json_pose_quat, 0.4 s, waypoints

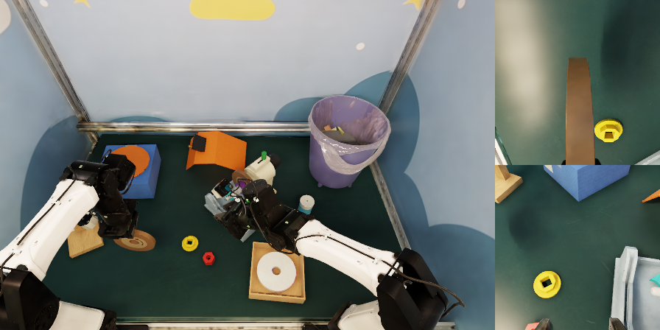R 277 12 187, 44 70 -55, 83 -55 -3, 36. L 224 258 168, -2 -6 -100, 100 -6 -2, 12. Camera -133 -43 882, 64 -2 -76, 0 -100 2
{"right": {"position": [0.277, 0.012, 0.187], "rotation": [0.236, -0.780, -0.411, -0.410], "gripper": 0.036}, "left": {"position": [0.224, 0.258, 0.168], "rotation": [0.014, 0.726, 0.687, -0.027], "gripper": 0.012}}

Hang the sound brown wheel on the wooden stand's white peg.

{"right": {"position": [0.381, -0.060, 0.194], "rotation": [0.099, -0.892, -0.390, -0.209], "gripper": 0.031}, "left": {"position": [0.218, 0.392, 0.174], "rotation": [-0.106, 0.558, 0.819, 0.085], "gripper": 0.000}}
